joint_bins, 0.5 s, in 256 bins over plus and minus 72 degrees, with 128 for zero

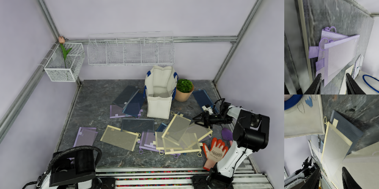R joints -21 109 65 -54 -57 -6, 334 -283 82, 24 79 -56, -22 -52 -83, 39. L joints 106 75 22 -51 49 18, 97 437 46, 76 5 -64, 64 1 77, 41. Camera -109 70 900, 63 -2 -78, -2 -100 0

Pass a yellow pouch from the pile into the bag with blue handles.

128 127 127 129 128 129 107 58 104 142 122 114 73 0
